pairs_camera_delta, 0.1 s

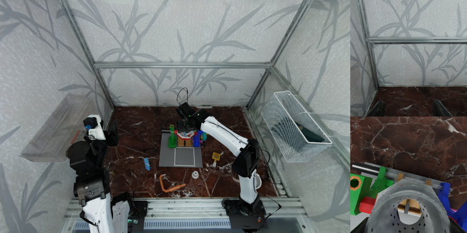R 65 60 859, -9 18 98, 98 -18 13, 80. L -274 26 585, -1 -77 64, 100 -1 1, 50. Camera 894, 0 -64 -77

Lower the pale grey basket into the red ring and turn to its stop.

R: position x=-1 y=+5 z=+6 rotation rx=+0.0 ry=-0.3 rz=-0.3 grip=-41 | L: position x=+0 y=+0 z=+0 rotation rx=-0.1 ry=+0.0 rz=+0.0 grip=+1
